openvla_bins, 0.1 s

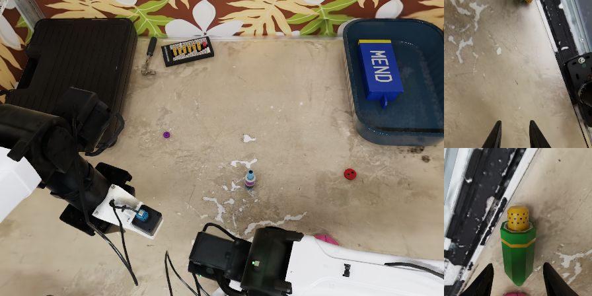R 59 248 599, 2 47 88, -48 -77 42, 55. L -162 118 561, 28 56 78, -44 80 -42, 30. Camera 703, -4 -47 -88

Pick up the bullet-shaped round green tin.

128 129 129 128 128 128 151 128 128 128 128 128 128 81
